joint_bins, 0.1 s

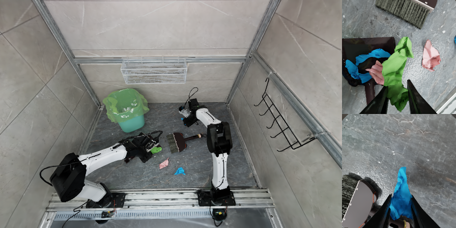R joints 12 124 99 -45 -10 -28, 483 -181 69, 29 23 -93, 64 -77 1, 35. L joints -41 85 50 -34 3 7, 236 85 71, 23 -27 -93, -76 -65 0, 36. Camera -121 -51 902, 64 -1 -77, -1 -100 0

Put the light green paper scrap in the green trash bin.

128 129 128 127 128 128 87 128 128 128 128 128 128 90
